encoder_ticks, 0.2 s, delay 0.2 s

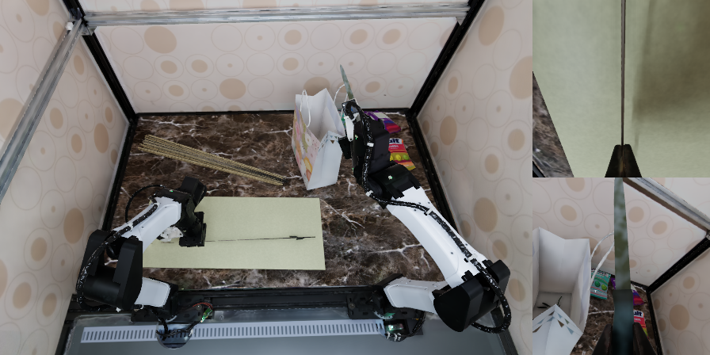R joints 26 71 69 -19 33 -17, 383 -220 354, 95 -14 -29, 0 -89 46, 17. L joints -16 81 43 -53 8 -107, 194 227 46, -3 -13 -99, 100 3 -3, 0. Camera -172 27 985, 53 -1 -85, -1 -100 0
2346,2850,2838,1836,2428,1850,17,1868,2971,2541,1449,2138,829,0

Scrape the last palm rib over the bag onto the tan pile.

2346,2850,2838,1836,2428,1850,0,1889,2984,2743,1259,2137,851,0
